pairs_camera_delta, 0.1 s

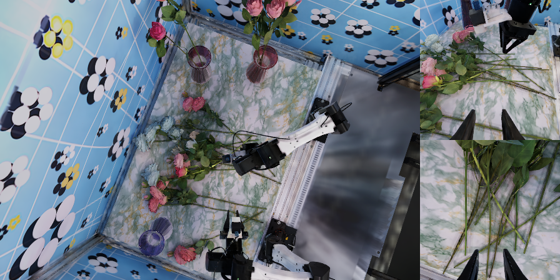R 143 70 1063, -22 9 97, -11 -99 6, 27. L 88 284 974, 1 -85 52, 100 2 0, 29. Camera 1210, 0 -6 -100

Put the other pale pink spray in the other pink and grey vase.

R: position x=+8 y=+1 z=+9 rotation rx=+0.9 ry=+1.9 rz=-0.7 grip=-1 | L: position x=+0 y=+0 z=+0 rotation rx=+0.1 ry=+0.0 rz=+0.0 grip=+1
